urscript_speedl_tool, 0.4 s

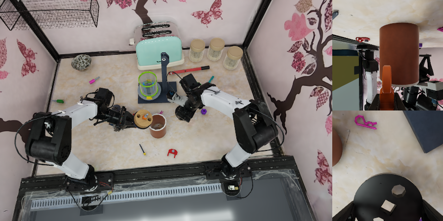R 79 846 425, -25 96 13, 48 0 88, 81. L -139 803 342, 90 42 -14, 16 0 99, 14. Camera 915, -1 89 45, 100 1 0

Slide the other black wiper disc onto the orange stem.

speedl(in_tool([0.070, -0.115, -0.155, 0.14, 0.28, -0.62]), a=5) # right
rq_move(148) # right
speedl(in_tool([0.000, 0.000, 0.000, 0.00, 0.00, 0.00]), a=5) # left
rq_move(255) # left
